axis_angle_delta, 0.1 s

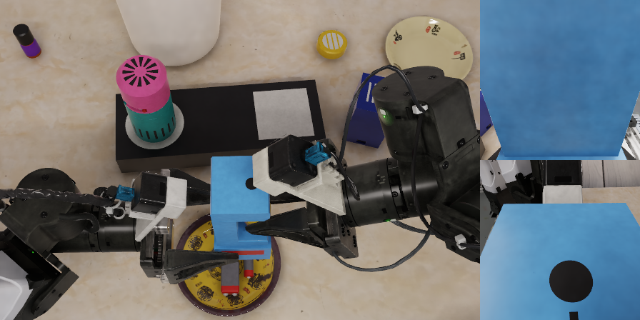R 168 -32 256, -2 89 -46, 100 1 -3, 27. L 172 3 198, 1 -100 0, -100 -1 2, 64. Camera 3 -2 745, 41 -2 -91, -1 -100 2

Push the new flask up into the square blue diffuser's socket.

right position: 0.3 0.2 -0.4; rotation: 0.73 -0.66 -0.17 1.1; gripper: 0.0
left position: -0.2 -0.1 0.0; rotation: 0.39 0.43 -0.81 0.3; gripper: 2.3
